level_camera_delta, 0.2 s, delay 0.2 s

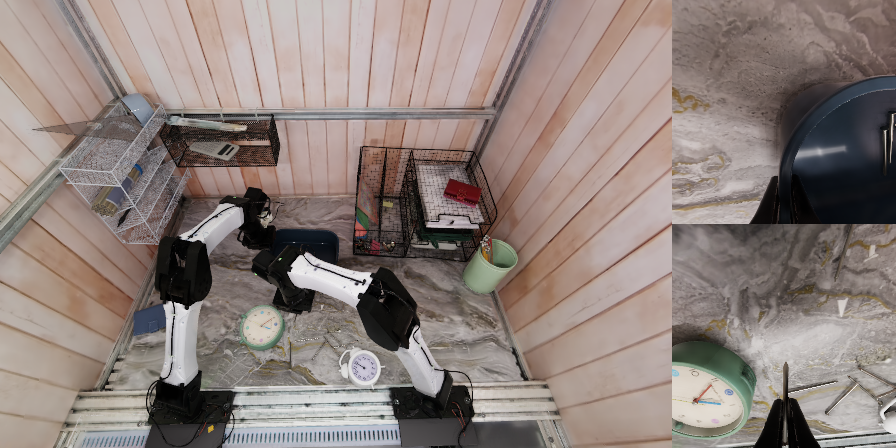R -114 800 342, -1 100 0, 98 1 -18, 2. L -234 827 574, 19 98 11, 98 -18 -5, 5. Camera 882, 0 77 63, 100 1 0

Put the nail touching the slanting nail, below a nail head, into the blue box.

R515476556510477504498 L499504500500498502495
